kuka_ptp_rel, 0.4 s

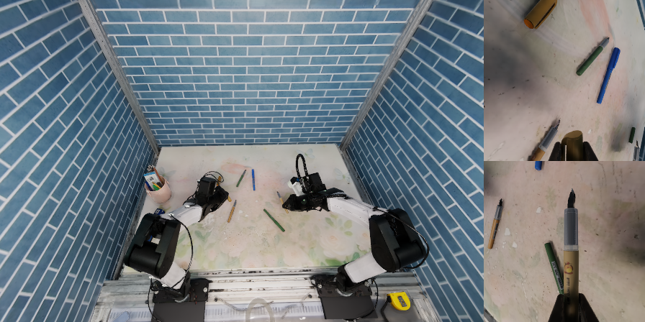R joints 17 90 49 -23 -28 17, 309 -132 80, 25 56 -79, 18 -83 -53, 10. L joints -17 91 42 5 13 -60, 371 147 81, 59 -43 -68, 35 -63 70, 17. Camera -107 86 906, 64 -2 -77, -3 -100 0

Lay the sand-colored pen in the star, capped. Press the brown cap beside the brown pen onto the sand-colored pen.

R: PTP_REL {A1 -2.47, A2 16.93, A3 16.82, A4 -25.19, A5 -18.81, A6 -23.52}
R: GRIP(0.0)
L: PTP_REL {A1 -8.54, A2 9.76, A3 -6.75, A4 33.75, A5 -13.61, A6 -15.32}
L: GRIP(0.0)
